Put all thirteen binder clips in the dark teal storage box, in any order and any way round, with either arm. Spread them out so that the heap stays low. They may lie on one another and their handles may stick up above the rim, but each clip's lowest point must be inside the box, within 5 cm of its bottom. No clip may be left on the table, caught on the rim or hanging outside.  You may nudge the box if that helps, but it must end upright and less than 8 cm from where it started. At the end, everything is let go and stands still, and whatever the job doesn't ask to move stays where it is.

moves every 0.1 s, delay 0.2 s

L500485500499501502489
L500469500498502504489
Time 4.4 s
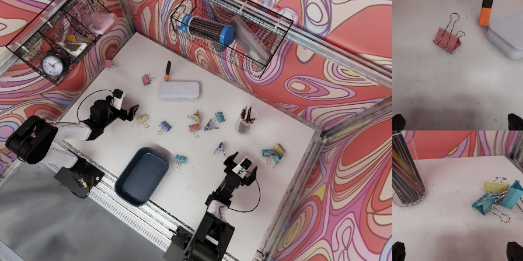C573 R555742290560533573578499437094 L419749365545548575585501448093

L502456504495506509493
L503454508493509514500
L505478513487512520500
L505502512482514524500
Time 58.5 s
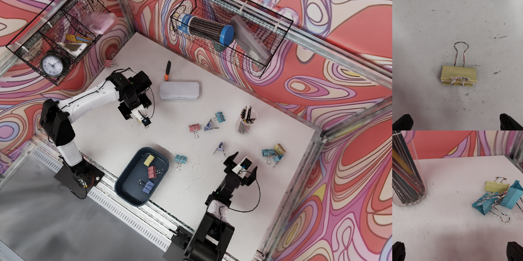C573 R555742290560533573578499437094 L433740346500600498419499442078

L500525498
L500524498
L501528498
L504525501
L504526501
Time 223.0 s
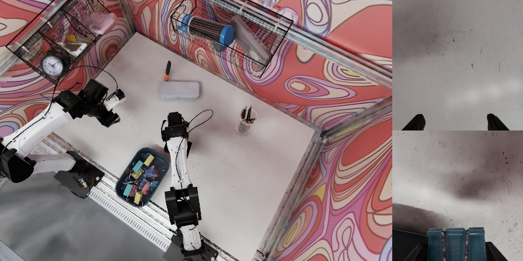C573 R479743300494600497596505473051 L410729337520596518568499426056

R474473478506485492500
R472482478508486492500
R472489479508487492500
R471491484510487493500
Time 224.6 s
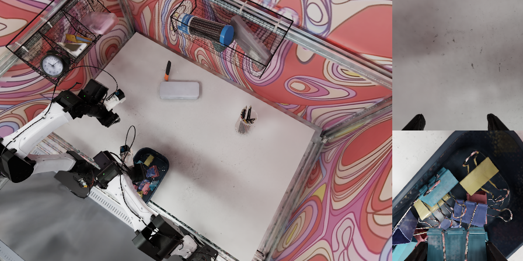C573 R439737276513597519595483526051 L410729337520596518568499426056

R500507508505501499500
R501509508504501499500
R500506509504501499500
R499506509505501499500
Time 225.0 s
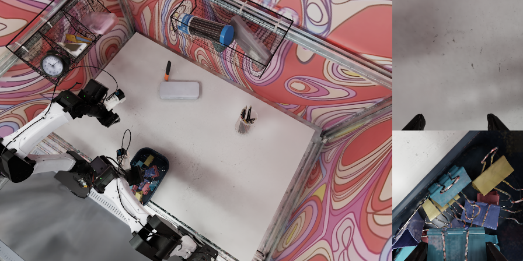C573 R437740274513597520594482528051 L410729337520596518568499426056

R500507508504501499500
R501507508504501499500
R500506507503501499500
R502506506503501498500
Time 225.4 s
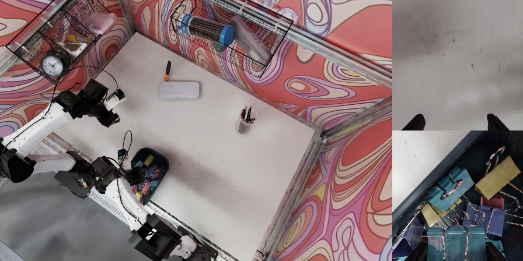C573 R437743275512597521594482527051 L410729337520596518568499426056

R502505506503501498500
R502505506503501498500
R502505506
R502505506
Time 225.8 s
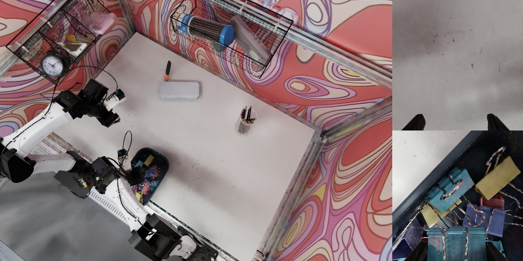C573 R437743275513597522594481527051 L410729337520596518568499426056

R502505506
R502505506502501498514
R502505506502501498511
R502503506502501499507
R501499506
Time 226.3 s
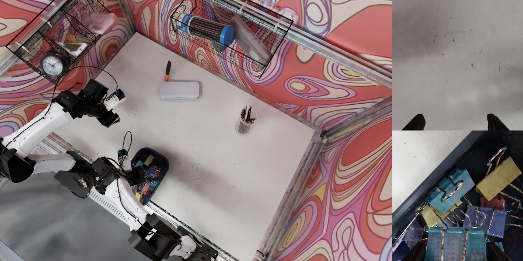C573 R437744275513597522594481527059 L410729337520596518568499426056

R501496504
R501496503
R501496502
R500496501
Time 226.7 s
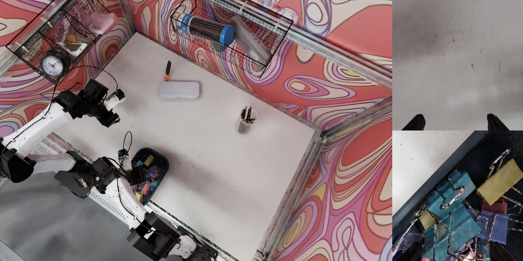C573 R437745276514596523594480527062 L410729337520596518568499426056

R500497501
R499497501
R499497501
R499497501
R499497501
R499497501
R499497501
R499497501
R499497501
R499497501
R499497501
R499497501
R499497501
R499498501
hold
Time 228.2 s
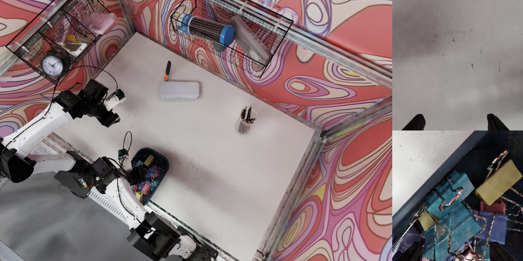C573 R437745276514596524594480527062 L410729337520596518568499426056

hold
hold
hold
R500482500500500499515
R500465500500500499515
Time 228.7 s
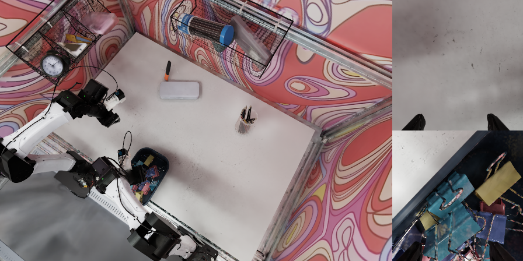C573 R437745276514596524594480527062 L410729337520596518568499426056

R503451499500500499509
R510448494
R526462488497499497500
R539476485496499496500
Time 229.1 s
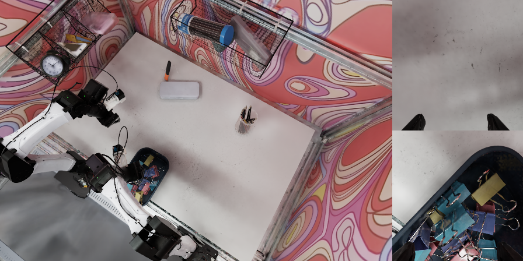C573 R434733278510596527595483526076 L410729337520596518568499426056

R549493483495498497500
R550504483495497498500
R547513484495496499500
R541516486496494501500
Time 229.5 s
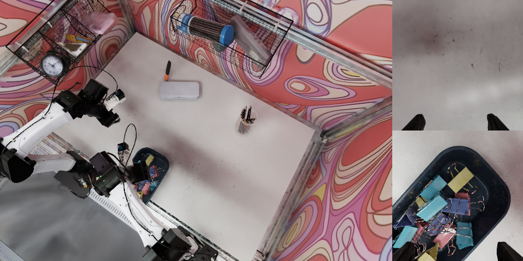C573 R445722276510595528596483522076 L410729337520596518568499426056

R536516489497493503500
R535515490498493504500
R534514492498493504500
R534514492498493504500
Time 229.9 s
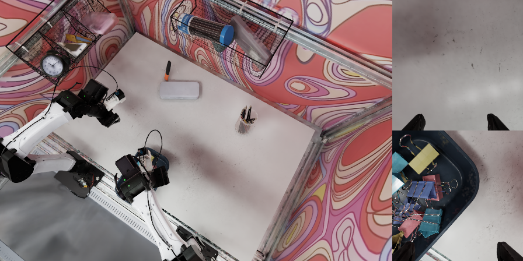C573 R462723272510596526596484522076 L410729337520596518568499426056

R533514492498492504500
R533514492498491505500
R533513492498491505500
R533513493498491505500
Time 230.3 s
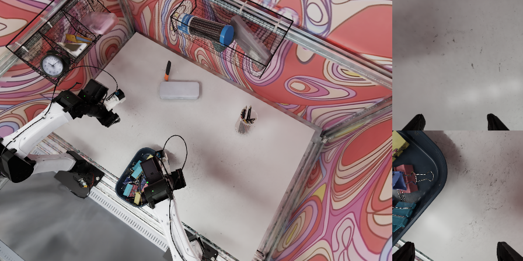C573 R477725270506596528597488521076 L410729337520596518568499426056

R532513493498490505500
R532513494498489506500
R531512494498489506500
R530511495498488506500
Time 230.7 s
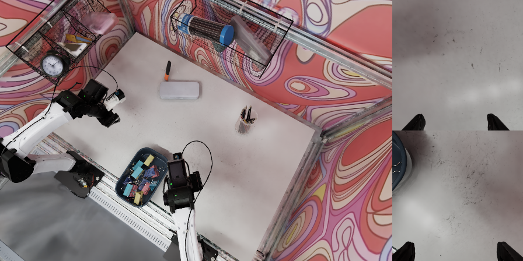C573 R492726268503596529598491520076 L410729337520596518568499426056

R529510495498488507500
R529510495498488507500
R515510496498488506500
R511509498498488506500
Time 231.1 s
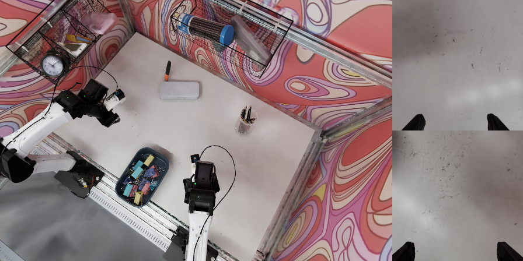C573 R506726267500596529598494520076 L410729337520596518568499426056

R509509499498488506500
R514508499498491506500
R508506501499492505500
R503504502499492505500
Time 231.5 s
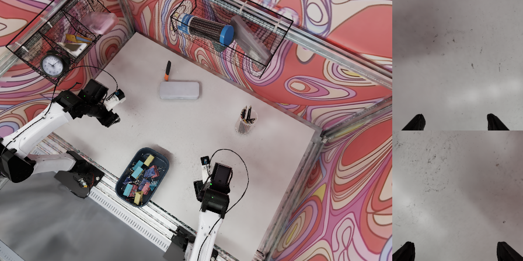C573 R515727265497596528597496523076 L410729337520596518568499426056

R502504502499492505500
R504505502499494505500
R503506501499494505500
R500506501499494505500
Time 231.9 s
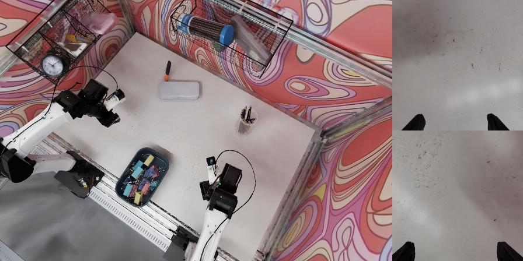C573 R520727265496596528597496525076 L410729337520596518568499426056

R500505502499494505500
R500505503499495505500
R501505502499495506500
R497506502499495506500
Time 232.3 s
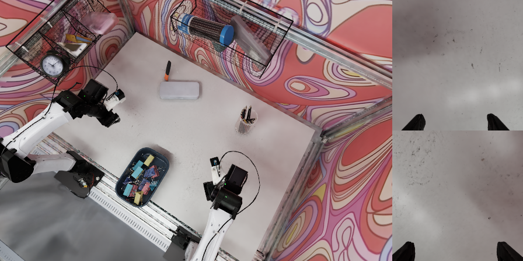C573 R523727265496596528596496526076 L410729337520596518568499426056

R494506502499495506500
R492506503499495505500
R492506503499495505500
R492506503499496505500
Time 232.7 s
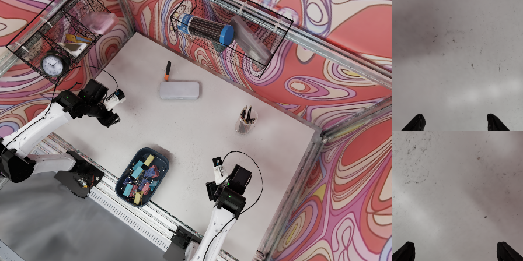C573 R525727265496596528596496527076 L410729337520596518568499426056

R493505502499496505500
R494503501500498503500
R496501501
hold
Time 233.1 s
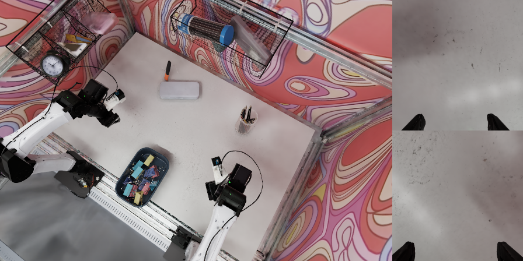C573 R523728265492596527596500529076 L410729337520596518568499426056

hold
hold
hold
hold
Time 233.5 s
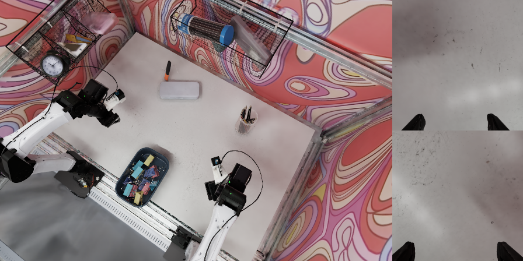C573 R523728266490596527595501530076 L410729337520596518568499426056

hold
hold
hold
hold
